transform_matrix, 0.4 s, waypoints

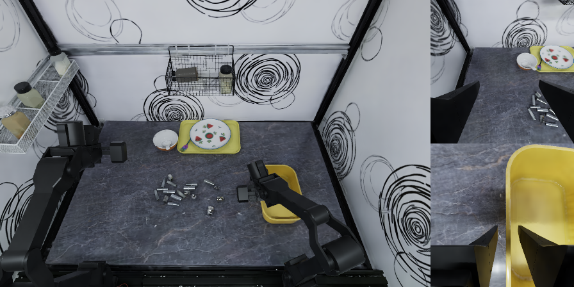R 309 -232 63, 44 -8 -89, 1 -99 10, 29. L 355 306 301, 77 1 -63, 1 -100 -1, 86. Camera -135 -49 906, 64 -1 -77, -1 -100 0
right matrix: 0.895 0.010 0.445 0.309 0.053 -0.995 -0.085 -0.232 0.442 0.100 -0.892 0.063; gripper: 0.029
left matrix: 0.632 0.006 0.775 0.355 -0.005 -1.000 0.012 0.306 0.775 -0.011 -0.632 0.301; gripper: 0.086

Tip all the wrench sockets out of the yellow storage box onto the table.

right matrix: 0.892 0.004 0.452 0.301 0.048 -0.995 -0.086 -0.231 0.449 0.099 -0.888 0.089; gripper: 0.041
left matrix: 0.631 0.007 0.776 0.355 -0.005 -1.000 0.013 0.306 0.776 -0.012 -0.631 0.301
